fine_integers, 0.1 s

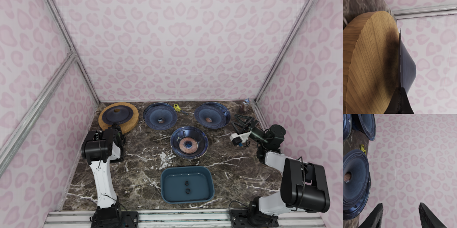R 390 -264 241, 75 67 0, 0 0 100, 49. L 502 397 61, 94 29 -16, 17 0 99, 2. Camera -118 65 906, 64 -1 -77, -2 -100 0
38993,-26431,24110,7705,17202,17227,4874,50225,39742,6073,12000,15448,13562,204

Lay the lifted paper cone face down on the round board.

38990,-26440,24134,7700,17197,17224,4988,50205,39741,6079,11966,15450,13510,1812
